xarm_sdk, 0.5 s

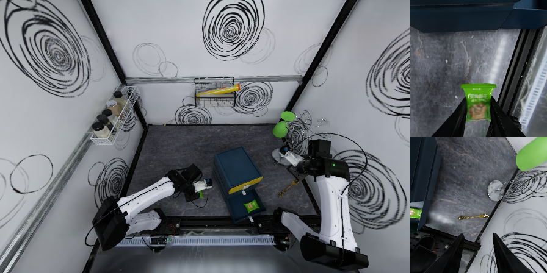R 200 -359 268, 46 -12 -88, 52 -77 38, 50. L 133 118 101, 4 -32 -95, -96 -27 5, 38. Camera -129 73 893, 65 -1 -76, -1 -100 0
right.set_servo_cartesian([200.1, -358.8, 268.1, 156.7, -16.8, 41.1])
right.set_gripper_position(454)
left.set_servo_cartesian([132.6, 117.9, 101.0, 176.8, -18.6, -73.4])
left.set_gripper_position(347)

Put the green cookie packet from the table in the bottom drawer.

right.set_servo_cartesian([200.2, -358.9, 268.3, 156.6, -16.8, 41.1])
right.set_gripper_position(458)
left.set_servo_cartesian([74.0, 102.9, 123.2, 178.4, -19.8, -70.9])
left.set_gripper_position(329)
